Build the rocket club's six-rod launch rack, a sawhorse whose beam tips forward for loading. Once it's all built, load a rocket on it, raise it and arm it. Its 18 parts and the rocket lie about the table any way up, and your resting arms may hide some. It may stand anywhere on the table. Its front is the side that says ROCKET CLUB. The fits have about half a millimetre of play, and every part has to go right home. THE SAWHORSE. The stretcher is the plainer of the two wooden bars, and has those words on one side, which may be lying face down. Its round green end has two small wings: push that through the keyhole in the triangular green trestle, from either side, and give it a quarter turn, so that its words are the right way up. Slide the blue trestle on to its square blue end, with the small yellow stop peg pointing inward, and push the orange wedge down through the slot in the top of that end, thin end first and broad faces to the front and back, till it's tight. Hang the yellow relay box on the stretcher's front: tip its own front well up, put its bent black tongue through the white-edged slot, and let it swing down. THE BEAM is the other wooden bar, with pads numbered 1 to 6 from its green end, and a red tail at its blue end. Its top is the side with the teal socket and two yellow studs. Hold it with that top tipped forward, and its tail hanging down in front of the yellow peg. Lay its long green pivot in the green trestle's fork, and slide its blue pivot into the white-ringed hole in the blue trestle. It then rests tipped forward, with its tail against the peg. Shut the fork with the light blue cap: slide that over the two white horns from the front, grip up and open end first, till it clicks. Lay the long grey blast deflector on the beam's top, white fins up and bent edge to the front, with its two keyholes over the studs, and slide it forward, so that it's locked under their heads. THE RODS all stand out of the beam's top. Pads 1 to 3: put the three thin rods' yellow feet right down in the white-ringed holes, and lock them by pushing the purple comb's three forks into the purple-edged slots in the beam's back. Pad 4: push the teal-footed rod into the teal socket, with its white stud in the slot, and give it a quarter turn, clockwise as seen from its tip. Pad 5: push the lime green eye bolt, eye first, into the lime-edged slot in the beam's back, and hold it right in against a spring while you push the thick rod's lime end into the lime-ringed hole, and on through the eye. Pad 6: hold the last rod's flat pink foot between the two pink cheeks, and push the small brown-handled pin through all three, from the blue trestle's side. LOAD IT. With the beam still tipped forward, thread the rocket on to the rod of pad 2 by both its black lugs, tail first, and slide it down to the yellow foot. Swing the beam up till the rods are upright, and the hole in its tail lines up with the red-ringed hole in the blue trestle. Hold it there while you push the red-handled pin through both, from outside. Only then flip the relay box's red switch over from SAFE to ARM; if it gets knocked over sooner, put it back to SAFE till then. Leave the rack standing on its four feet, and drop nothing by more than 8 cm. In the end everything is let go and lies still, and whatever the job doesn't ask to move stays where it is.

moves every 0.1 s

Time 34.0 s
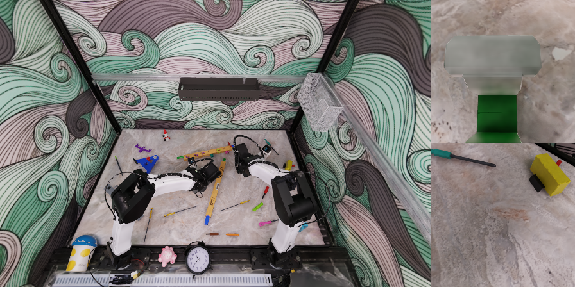C549 R562692384559563551566498425053 L477707373479577560594500533014

L500499500500500500488
L500499500500500500487
L500499500500500500487
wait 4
R494499500500497507500 L500484500
R488498499501494513500 L500469500
R489497499501494512500 L500469501
R485492499502492514500 L493468506508504499490
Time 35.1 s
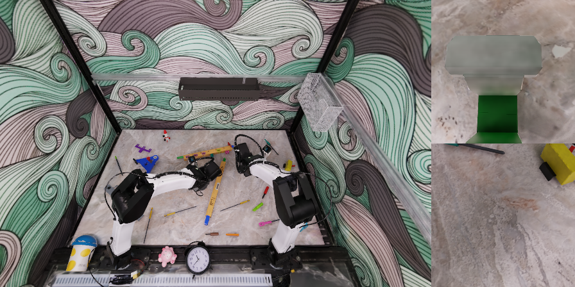C549 R559693385551568552569504427053 L477704373478578558595503533014

R481491498503489516500 L486469510514509498490
R471494495502486515500 L479469514520513498490
R463496494502484513500 L479466521524515497490
R456501494502484508500 L485465527528516495490
R451506492502484505500 L489463529530516494490
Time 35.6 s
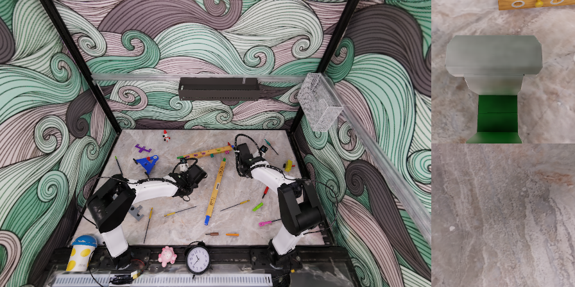C549 R549692383533574559577515438053 L465703373487571569599502517014

R462505493502487502500 L497462527526513494490
R465507493502489499500 L501460526526512493490
R465509492502490497500 L503458526525513491490
R462512490502490495500 L499461522525513491490
R463516486502490492500 L496460521525513491490
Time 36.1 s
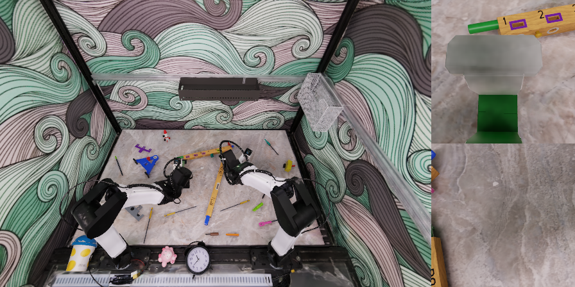C549 R532695380523573564587514452053 L459702377498559580600501502014

R466516485503491491500 L498458522526514491490
R469514485504492491500 L500455521526514491490
R469513483505492492500 L501452521527515490490
R470512482506493492500 L501450520528516490490
R471512481506493492500 L500449519529516490490
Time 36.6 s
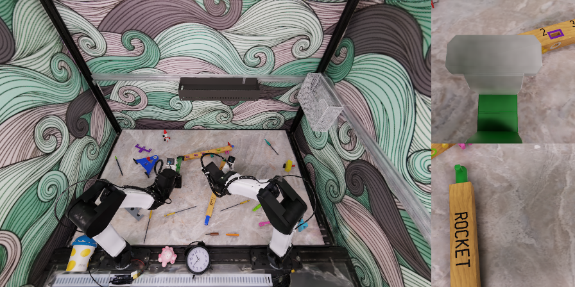C549 R518700374520571568593507465053 L453702380510550586599500489014

R474511481506493492500 L501449518529515490490
R479509482506494493500 L503450517528515491490
R484507484506495494500 L505454514525514492490
R488506487506496495500 L506458511523512493490
R492505489505497495500 L506460508521511493490
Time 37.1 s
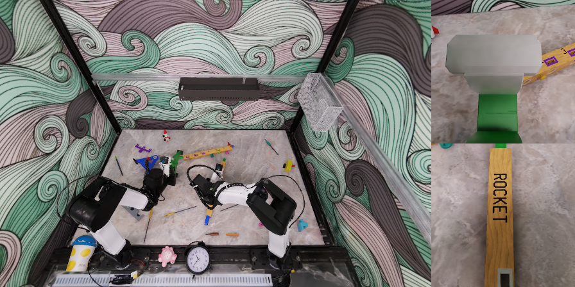C549 R506704366517566573597501477053 L449698385523535591597498476014

R497504492504499496500 L507461506519509494490
R501503496503500497500 L504462506520509494490
R504502498503501498500 L502462506520509494490
R504501499503501498500 L500464507520509494490
R504501499503501498500 L500463506520509495490
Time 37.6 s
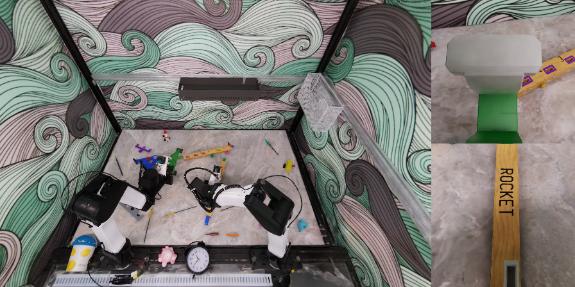C549 R504705365517565574597500478053 L447697386529530591595498470014

R504501498502501498500 L501461505521509495490
R504502498 L502460504522510495490
R503502498 L504461502520508495490
R502501499 L506462501518507496490
L508462499516505496490
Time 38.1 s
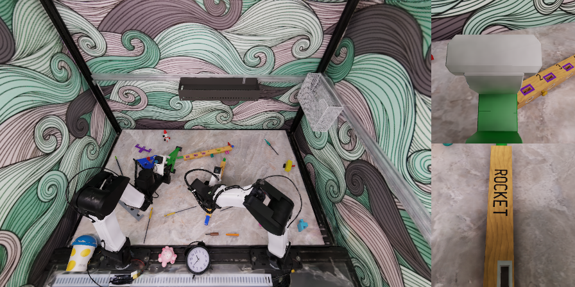C549 R505705365519563575597499477053 L445696388535523591593498464014

L507464499515504496490
L505465500515503496490
L505465500515503496490
L504466500514503496490
L503470501512502497490
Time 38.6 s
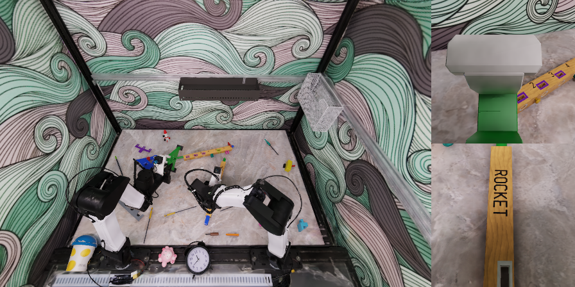C549 R505705365519563575597499477053 L446694388538519591592499461014

L502474501511501497490
L501477502509500498490
L500482502507500498490
L500489501504500499490
L500496501
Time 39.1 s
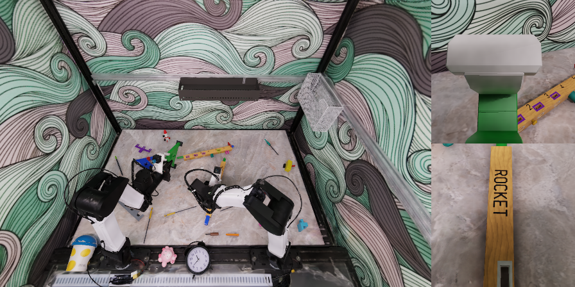C549 R505705365519563575597499477053 L447687388539509591592500460014

hold
L499503500
L499503500
L499503500
L499503500
L499503500
L500503500
L500503500
L500503500
L500503500
R501509511500501500500 L500503500
R503516519500502500500 L500503500
R502517520 L500502500
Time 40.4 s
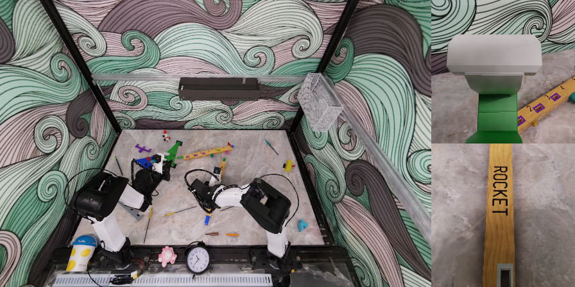C549 R506709366521563575597497476052 L446687388539509592592500461014

R502514522 L500502500
R498508522502500503500
R496508522502500503500
R496505517501499503500
R495504515501499503500
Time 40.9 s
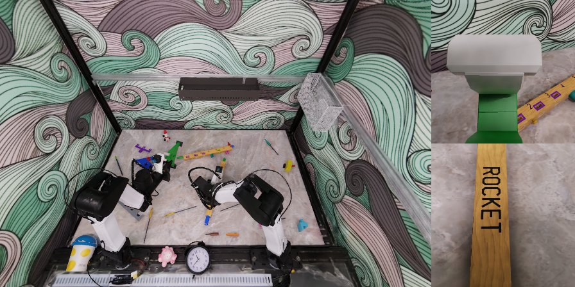C549 R508714371523563574596496474052 L446688388539510591592500461014

R495502514501499503500
R496504514
R497505514
R497504513
R497503514501499502500
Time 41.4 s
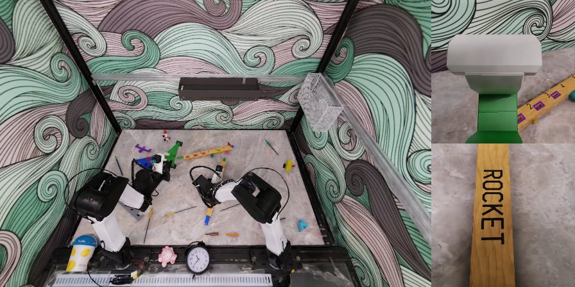C549 R509716374523563574596496474052 L446688388539510591592500461014

R497502513501499503500
R496501511501499503500
R496500508
R496500506
R497500506
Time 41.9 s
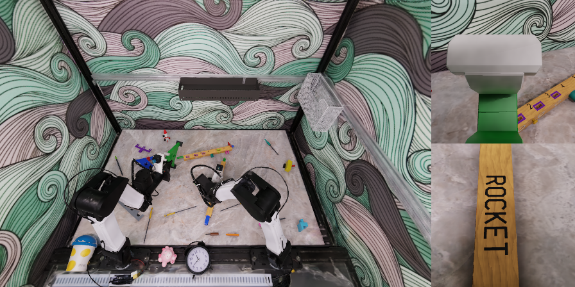C549 R508717376522563575597498474052 L446688388539510591592500461014

R497500506
R497500505
R498500503
hold
hold
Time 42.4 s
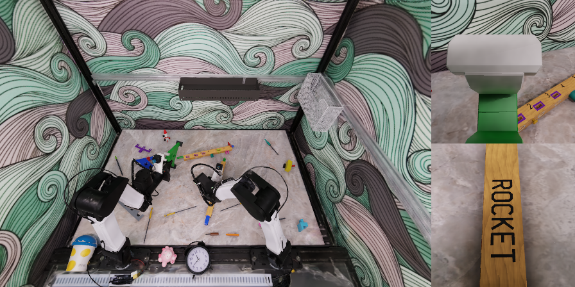C549 R508717377520563575597499475052 L446688388539510591592500461014

R500500500500500500460
R500500500500500500460
R500500500500500499466
R501500500500500499474
R501500500500500499474
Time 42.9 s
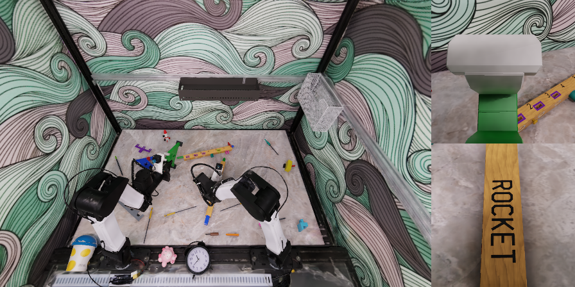C549 R507717378520563575597499475026 L446688388539510591592500461014

R501500499500500499474
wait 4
R501485499 L500485500
R501470500 L500471500
R497465499502494496490 L501487500499500500490
R492461500504489495490 L502511502
R491467502505490497490 L502529503496500501490
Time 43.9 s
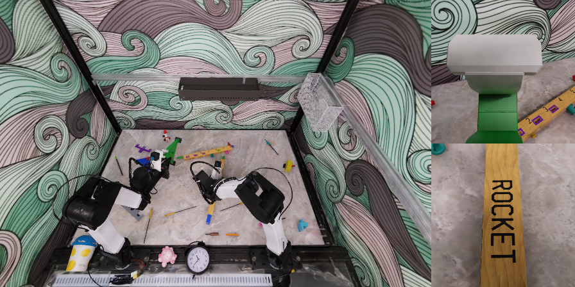C549 R508712377520563575598494479026 L446681388539507592592501461014

R491474501506486495490 L502528501495500501490
R488478500507482493490 L501508499
R485476500508479491490 L501497499
R480470504510477492490 L500498499
R478466506511476493490
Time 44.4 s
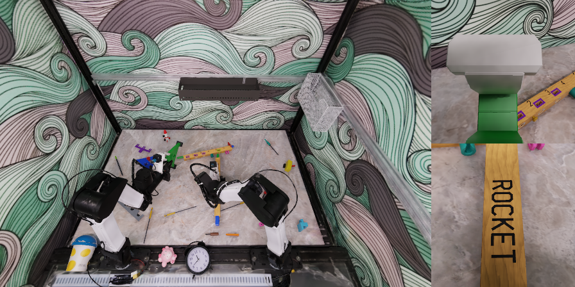C549 R506708377512558580598479500026 L446688388539512591592500461014

R479466507511476494490
R478467506510475494490
R478467506510475494490 L500503499
R478466506510475494490 L500504500
R478466505511475494490 L500504500
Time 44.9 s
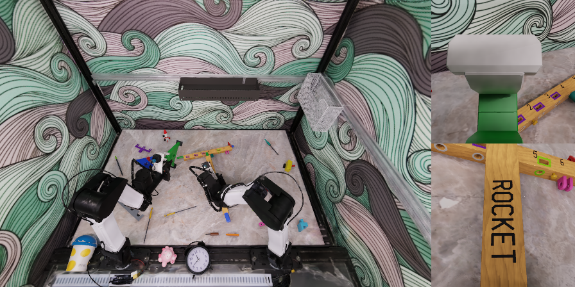C549 R501704378498554584591466524026 L446687388539510591592500461014

R479465505511475494490 L500504500
R479465505511474494490 L500502500
R479465505511474494490
R478464504511474494490
R478465502511474494490
